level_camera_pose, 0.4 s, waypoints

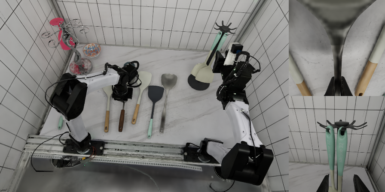R 366 533 549, 1 0 100, 100 -3 -1, 35. L -92 810 453, 3 100 1, 100 -3 -6, 8. Camera 867, 2 86 51, 100 -3 0
R591633387501500600600497499035 L477703363503600501600497494008

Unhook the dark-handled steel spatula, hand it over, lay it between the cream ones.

R592634387502501600600497498035 L475702362500600499600500494000
